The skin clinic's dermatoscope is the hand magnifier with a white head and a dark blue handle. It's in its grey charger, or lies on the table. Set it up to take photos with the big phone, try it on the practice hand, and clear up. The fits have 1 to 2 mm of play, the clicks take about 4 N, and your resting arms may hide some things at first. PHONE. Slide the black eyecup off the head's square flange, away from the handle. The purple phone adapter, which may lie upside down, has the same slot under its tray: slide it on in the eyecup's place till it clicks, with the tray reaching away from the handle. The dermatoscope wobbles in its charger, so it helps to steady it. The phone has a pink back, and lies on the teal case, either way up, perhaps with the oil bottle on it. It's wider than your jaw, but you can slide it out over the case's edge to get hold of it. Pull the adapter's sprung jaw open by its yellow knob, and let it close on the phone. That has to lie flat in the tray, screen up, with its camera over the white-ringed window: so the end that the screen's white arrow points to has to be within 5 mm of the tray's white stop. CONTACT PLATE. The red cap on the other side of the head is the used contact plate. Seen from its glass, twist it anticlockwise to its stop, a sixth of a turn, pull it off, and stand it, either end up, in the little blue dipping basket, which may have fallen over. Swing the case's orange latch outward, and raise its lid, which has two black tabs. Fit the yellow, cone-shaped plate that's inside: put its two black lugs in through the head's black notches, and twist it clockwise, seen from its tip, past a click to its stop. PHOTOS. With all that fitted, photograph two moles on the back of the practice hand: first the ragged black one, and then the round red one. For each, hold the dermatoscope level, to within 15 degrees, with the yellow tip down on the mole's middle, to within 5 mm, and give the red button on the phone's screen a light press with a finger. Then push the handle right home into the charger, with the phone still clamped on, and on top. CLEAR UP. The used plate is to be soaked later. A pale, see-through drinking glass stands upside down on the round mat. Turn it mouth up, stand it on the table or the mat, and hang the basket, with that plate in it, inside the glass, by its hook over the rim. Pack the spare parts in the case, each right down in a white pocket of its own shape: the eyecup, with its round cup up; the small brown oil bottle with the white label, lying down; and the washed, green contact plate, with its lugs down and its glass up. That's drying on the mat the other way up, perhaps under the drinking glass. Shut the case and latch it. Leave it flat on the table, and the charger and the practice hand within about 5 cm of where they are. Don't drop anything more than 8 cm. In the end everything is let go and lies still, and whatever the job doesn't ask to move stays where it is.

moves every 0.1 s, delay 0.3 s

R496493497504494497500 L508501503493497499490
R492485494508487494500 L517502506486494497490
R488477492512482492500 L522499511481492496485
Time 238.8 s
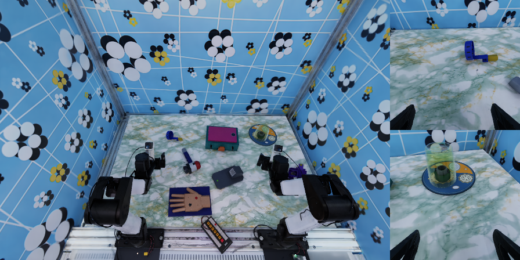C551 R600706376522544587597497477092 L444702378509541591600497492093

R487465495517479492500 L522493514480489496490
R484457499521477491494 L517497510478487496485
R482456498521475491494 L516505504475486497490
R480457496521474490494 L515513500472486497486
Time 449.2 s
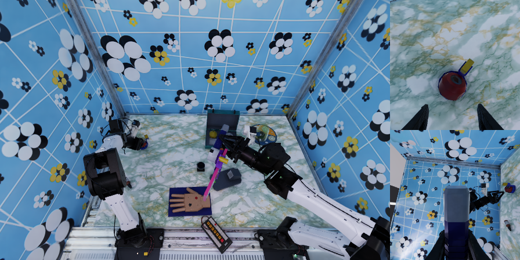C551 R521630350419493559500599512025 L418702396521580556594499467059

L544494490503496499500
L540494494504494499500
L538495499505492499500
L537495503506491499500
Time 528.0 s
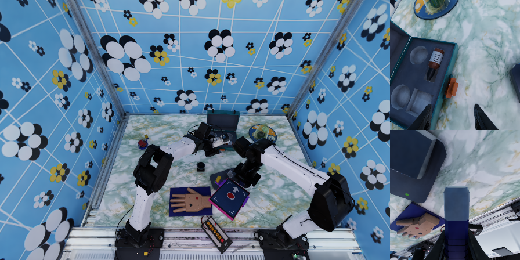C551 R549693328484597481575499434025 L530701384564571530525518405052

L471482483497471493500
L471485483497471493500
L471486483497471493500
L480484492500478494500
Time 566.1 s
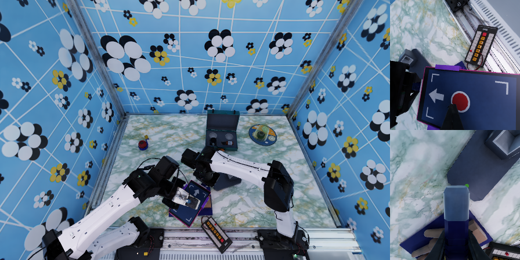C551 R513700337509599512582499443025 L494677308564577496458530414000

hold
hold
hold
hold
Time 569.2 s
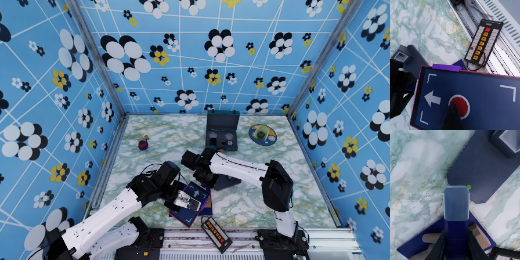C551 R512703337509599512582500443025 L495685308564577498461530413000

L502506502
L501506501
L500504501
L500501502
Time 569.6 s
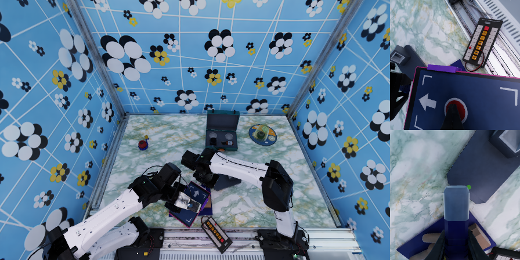C551 R512703337509599512582500443025 L495687308564577497460530413000

L500501502
L499502501
L499502501
L499502501
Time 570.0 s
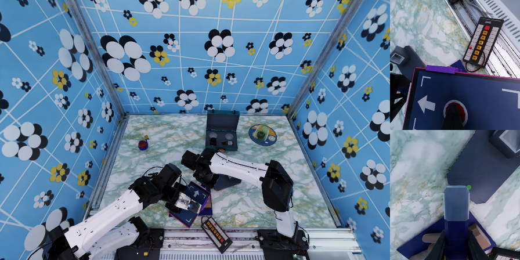C551 R512703337509599512582500443025 L495688308564576497460531414000

hold
hold
L499502500
L499504500
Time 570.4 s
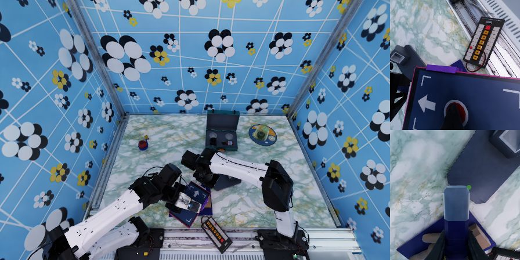C551 R512703337509599512582500443025 L495688308564577498460531413000

L499503500
L499503500
L499503499
L499503499
L499503499
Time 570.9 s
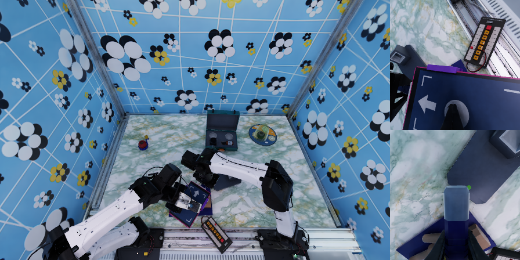C551 R512703337509599512582500443025 L495688309565576498461531413000

L499503499
L498503499
L498503499
L498503499
L499503499
L498503499
L499503499
L499502499
L499502498
L498501499
L498501499
L498491499
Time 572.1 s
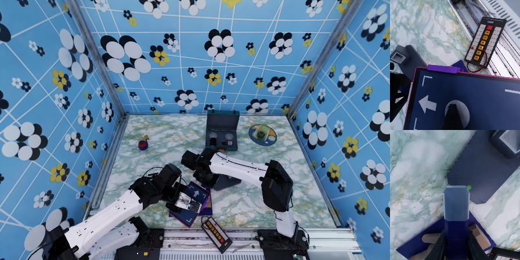C551 R512703337509599512582500443025 L496688309565576498461531413000

L499480498
R501489499 L498460498499500501514
R501478499 L499442500500499499506
R503475501497506504490 L497439503497494493506
R508473503496511507490 L492448503492489488500
R514475504494516510490 L487461501487485486511
R518476507494520512490 L489461498485485483509
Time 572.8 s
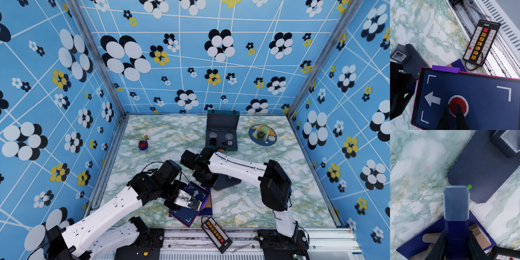C551 R511703337509599511582499443025 L494680309562578497461528412006

R519477507494521513490 L493456498486486480513
R517475505494521515490 L495453500486486478509
R512472505495521517490 L495451502487487478515
R510471505496522518490 L495450502487487477511
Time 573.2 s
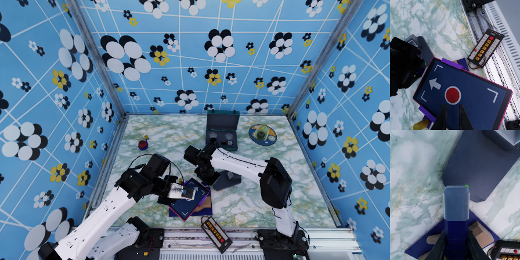C551 R514704339505600502573497432025 L488674311567574501480519404017

R509471506496522519490 L495449503488488477517
R509472506496522518490 L495449504488488478512
R508473507496522519490 L495449507489488478518
R507474507496521519490 L496450510488487478513
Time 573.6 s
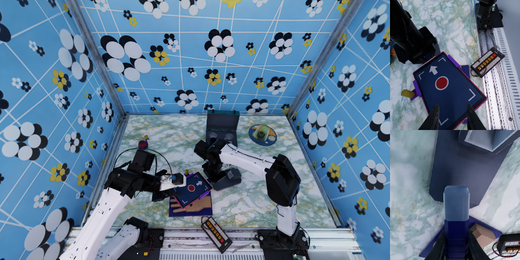C551 R520705341496600493557497418025 L483666314576565506503505400036

R508477506498516516490 L496451514488487478520
R508479507500510513490 L497451516489487478514
R508481506502505511490 L498451520489487478520
R509483506504503509490 L498452522490486478514
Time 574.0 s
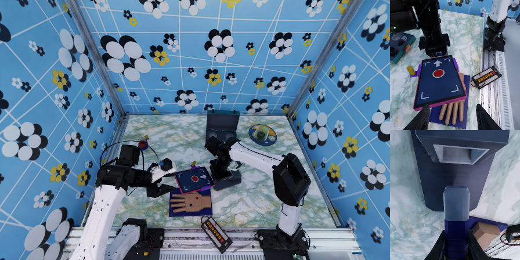C551 R524706342483598488538495408025 L479658319583554513523490403060

R506479505505501508490 L499453526490485479514
R501475504506500508490 L500454530491485479508
R501475504506500506490 L501454533493484480506
R502475503505500505490 L501454536493484480500
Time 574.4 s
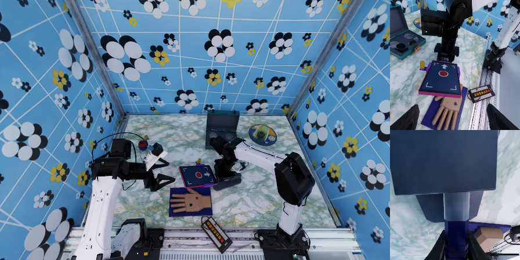C551 R528709344478596486531493405025 L476651327587545521537469412084

R502474503505500505490 L502456537494483480500
R502474503505500505490 L503459537493483480500
R502476502505500505490 L503463535493483481500
R501481500503499504490 L503464535493483482500
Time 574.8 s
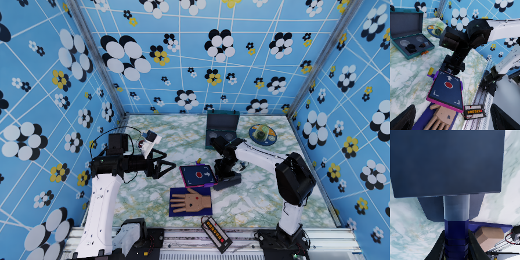C551 R527709344477596486531494405025 L475645336587537532548450428091

R500489498 L503465536494482484500
R500497497 L502466536495481484500
L502467536495481485500
L501469536494480485500
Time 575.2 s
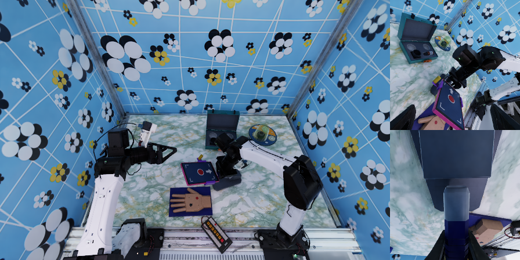C551 R528703345473596491531500405025 L475642347585529543550431447091

R498500501 L501471527499486489500
R498500501 L500471524500486489500
R499500502 L500470522501487490500
R499500502 L501471521501488490500
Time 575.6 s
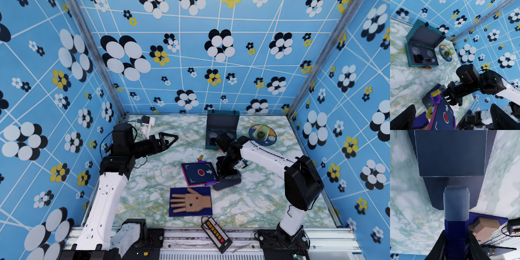C551 R528703344472596490532499405025 L476640356579527555549419468091

R499501502 L501472517504491493500
R499500502 L501469515506492493500
R499500502 L501467513507493494500
R499500502 L502466513508494494500
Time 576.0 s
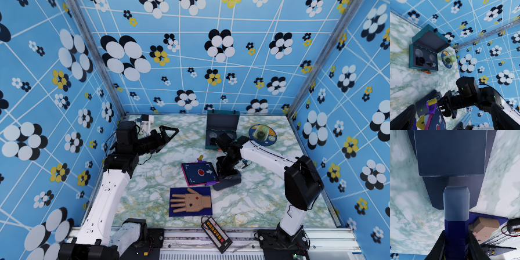C551 R528703344472596490532499405025 L476640361574527561546413482091

L502466513507494494500
L502463513508494494500
L502461512509494494500
L502458510512496495500
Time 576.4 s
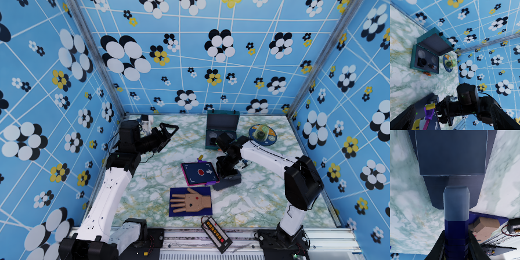C551 R528702344472596490532499405025 L476642364570529565543410493091

L502456507514498496500
L502456505515499497500
L502457504515500497500
L503457504515501498500
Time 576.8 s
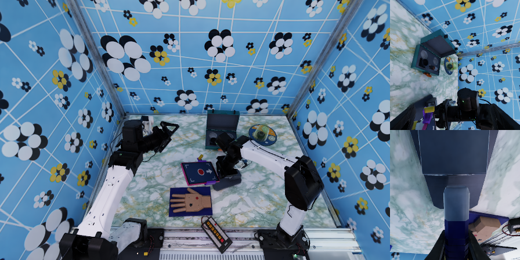C551 R528702345472595490532500405025 L476643367567531568541409501091

L503457503515501498500
L503461503514501498500
L502474502510501499500
L501487500506501499500
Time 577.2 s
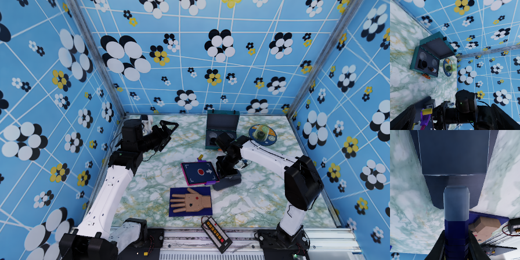C551 R528702345472596490532499405025 L476640367566528569540408500091

L501493499
L500496498
L500498498
L500499498
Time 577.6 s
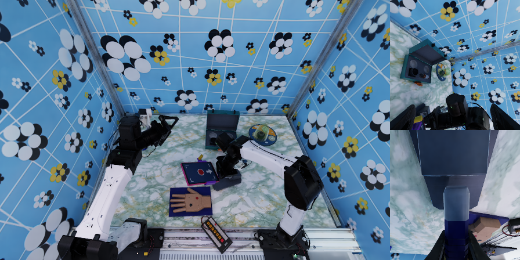C551 R528703345472596490532499405025 L476633369567521572539408490091

L500500498
L500499498
hold
hold
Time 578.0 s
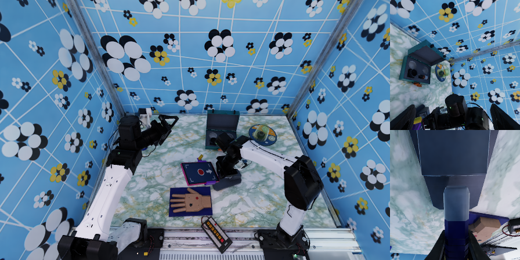C551 R528703345472596490532499405025 L476632369567520572539408490091

hold
hold
hold
R501501501
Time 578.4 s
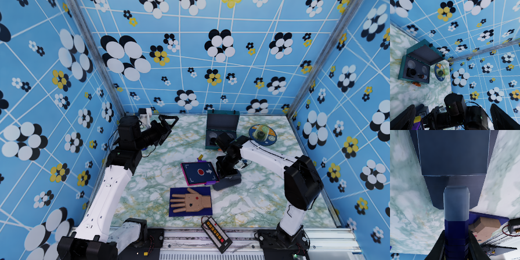C551 R528703345472596490532499405025 L477632368568519571538408489091

R503501502
R505502503
R507503503
R508505502
R508506501
R509508499
R509509498
R508509496
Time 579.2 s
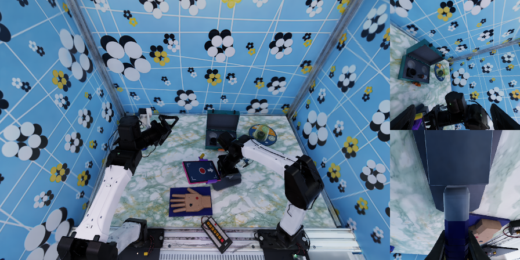C551 R530703346472596491531500405025 L477632368568519571538408489091

R509508496
R509508496499499497490
R509508496499499497490
R509508496499500497490
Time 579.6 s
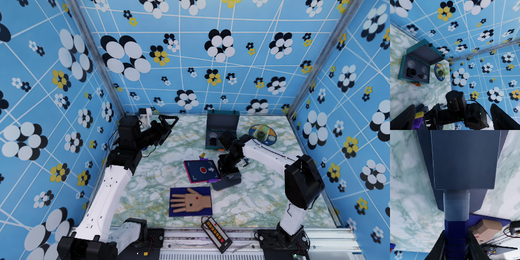C551 R530703347470595491532501405025 L477632368568519571538408489091

R509508496499500497490
R509507497499500497490
R509505498499501496490
R509503498499501496490
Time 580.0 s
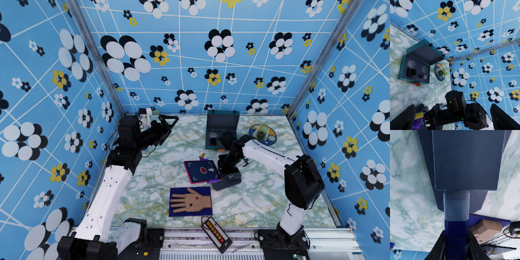C551 R530703347469595490533501406025 L477632368568519571538408489091

R509503499499502496490
R509503499499502496490
R509503499499501496490
R508503498499501496490
R508503498499501496490
R508503498499501496490
R508503498499501496490
R508503499499501496490
R508503498499501496490
R508503498499501496490
R508503498499501497490
R508503498499501497490
R507503499499501497490
R506502499499501497490
R505502499500501497490
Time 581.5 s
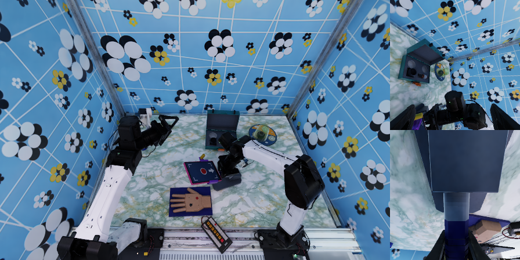C551 R530704346468594490534501406025 L477632368568520571538408489091

R505502499500501497490
R505502499500501497490
R505502499500501497490
R505502499500501497490
R505502499500501497490
R505502499500501497490
R505502499500501497490
R505502499500501497490
R505502499500501497490
R503500499500501497490
R501497498500502496490
R499495497500502496490
R497493496500502496490
R497493496500501497490
R496493496
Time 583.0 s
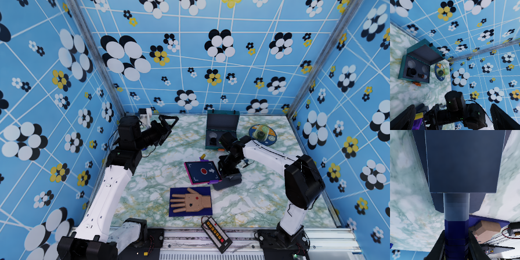C551 R530704346469594490533501406025 L477632368568520571538408489091

R495493496
R495493496
R495493496
R495493496
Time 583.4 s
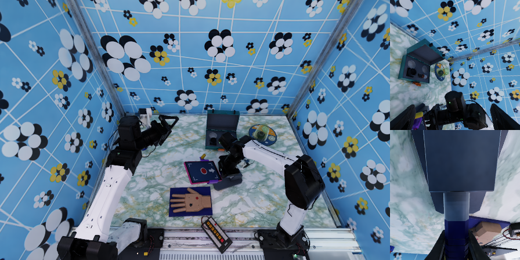C551 R531704347471595490532500405025 L477632368568520571538408489091

R494494497
R487492497500499504490
R488492498500499505490
R488492498500498505490
R490494500500498505490
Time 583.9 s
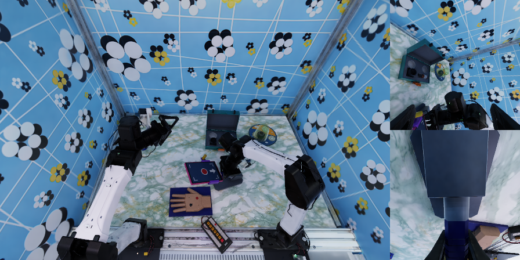C551 R533705346476597491530498405025 L477632368568520571538408489091

R491495501500499505490
R492497501501499505490
R492498502501499505490
R492498503502499504490
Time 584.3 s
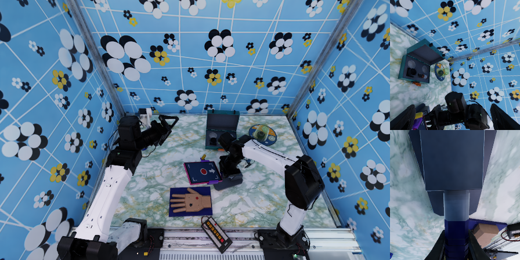C551 R533703346476597490530498405025 L477632368568520571538408489091

R493499503502499504490
R494499504502499503490
R496499503502499502490
R498500502
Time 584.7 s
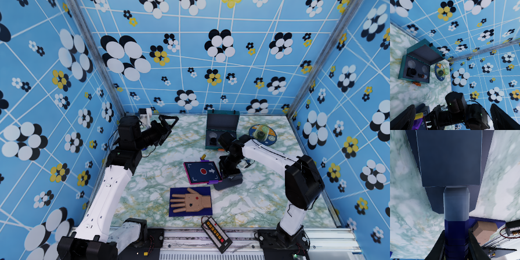C551 R532703345475596489530497405025 L477632368568520571538408489091

hold
hold
hold
hold
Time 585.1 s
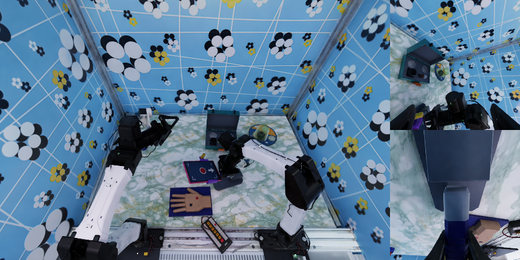C551 R531703346473596490530499405025 L477632368568520571538408489091

hold
R502500497
R503499496
R502499496
R502499497
R503499498
R504500499
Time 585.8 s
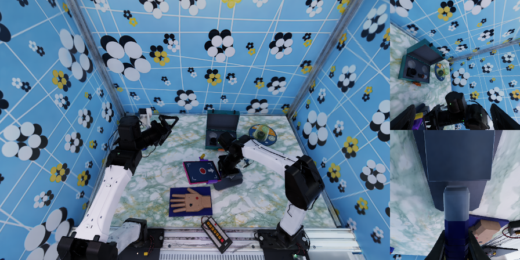C551 R530703346473596490531499405025 L477632368568520571538408489091

R505501500
R506501501
R507501502
R507500503
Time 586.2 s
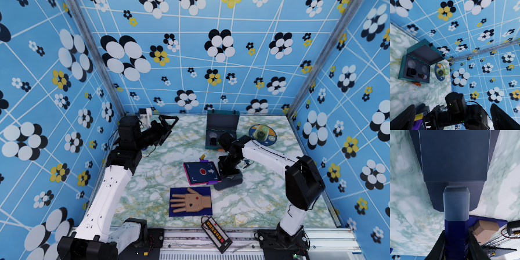C551 R531703345473596490531499405025 L477632368568520571538408489091

R508501504
R509502504
R510502504
R510502504
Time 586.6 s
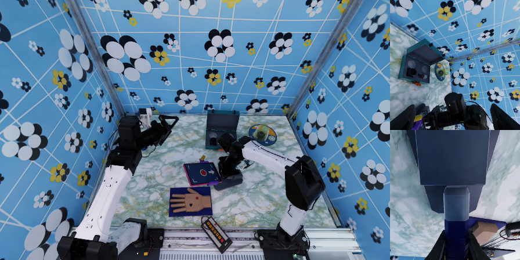C551 R531704345473596490533499405025 L477632368568520571538408489091

R510502504
R509502504
R509502504
R509503504
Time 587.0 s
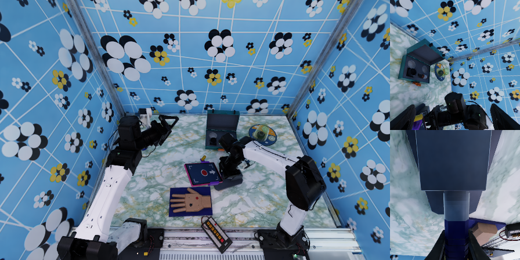C551 R532704345472595489533499406025 L477632368568520571538408489091

R509503504
R509503504
R509503504
R508503504501502497490
R507504502500501497490
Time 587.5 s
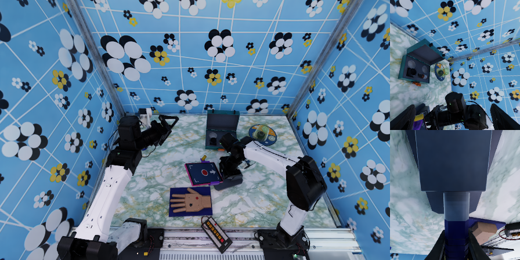C551 R532704345471595489533499406025 L477632368568520571538408489091

R503502500
R498500498
R498500498
R498500498
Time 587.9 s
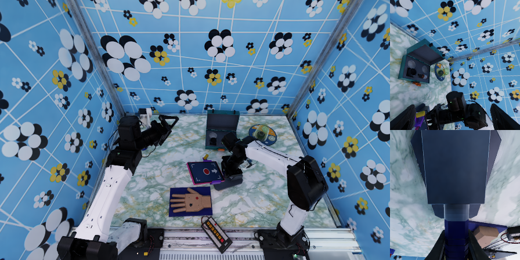C551 R534705347472596491531500405025 L477632368568520571538408489091

R499500498
R499500498
R503502500
R506505501
R509507502
R510508502
R511509502
R511510502
R511510502
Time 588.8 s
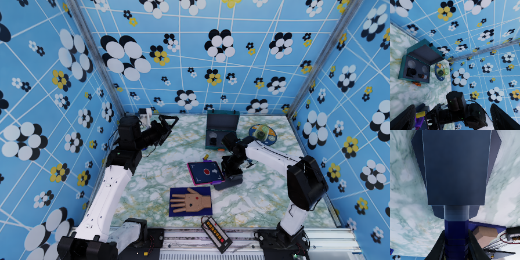C551 R535705347472596491532500405025 L477632368568520571538408489091

R511510502
R511510502
R509508501
R507507501
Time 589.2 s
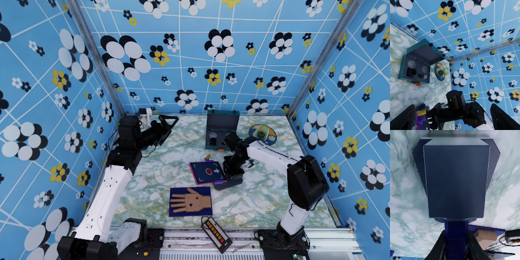C551 R537706347472596491532500405025 L477632368568520571538408489091

R505506500
R504506500
R504506500
R504506500
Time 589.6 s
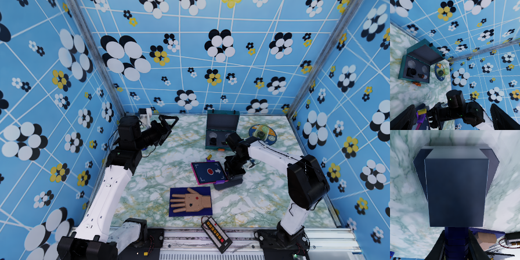C551 R539707348472596491532500405025 L477632368568520571538408489091

R504505500
R502504499
R500503498
R500503498
R500503499
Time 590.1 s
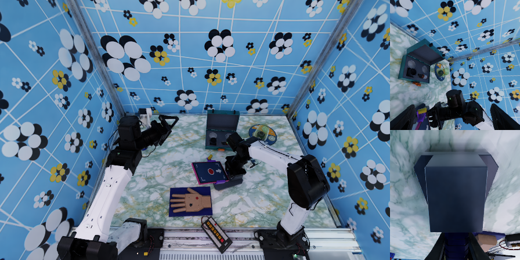C551 R540708348472596491531500405025 L477632368568520571538408489091

R501502499
R501502499
R501502499
R501502499
